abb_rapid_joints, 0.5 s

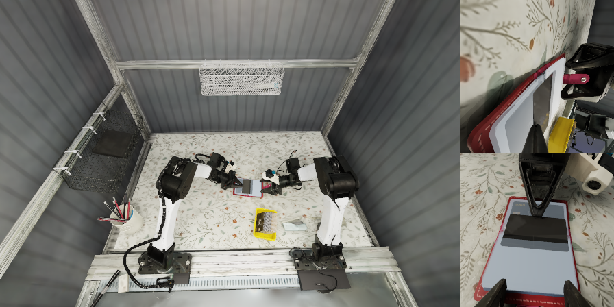R joints 5 118 53 -6 -60 -70, 341 -127 20, 9 88 -47, 100 -8 4, 53. L joints -25 129 74 -8 56 -33, 351 -13 19, -13 -86 -49, -5 -49 87, 0. Camera -148 42 876, 64 -1 -77, -2 -100 -1
T_ROB_R: MoveAbsJ [4.5,117.7,53.3,-5.7,-59.6,-70.5], vmax, fine, tool0;
T_ROB_R: g_MoveTo 52.6;
T_ROB_L: MoveAbsJ [-25.1,129.2,74.2,-7.5,56.4,-32.6], vmax, fine, tool0;
T_ROB_L: g_MoveTo 0.0;

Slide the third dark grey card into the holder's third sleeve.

T_ROB_R: MoveAbsJ [4.8,118.3,52.8,-6.6,-57.6,-69.1], vmax, fine, tool0;
T_ROB_R: g_MoveTo 52.4;
T_ROB_L: MoveAbsJ [-28.3,129.3,74.4,-4.7,53.2,-37.2], vmax, fine, tool0;
